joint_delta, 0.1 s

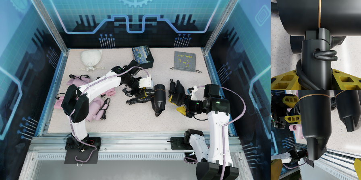R joints -12 46 51 -77 -52 16, 150 -199 223, 33 74 -59, -15 -57 -80, 92. L joints -43 106 87 -46 29 41, 262 -54 155, -6 -60 -80, -100 4 5, 33. Camera -172 -1 943, 50 0 -87, 0 -100 0

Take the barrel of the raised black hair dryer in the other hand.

R500500500500500500501 L488471467511547511467
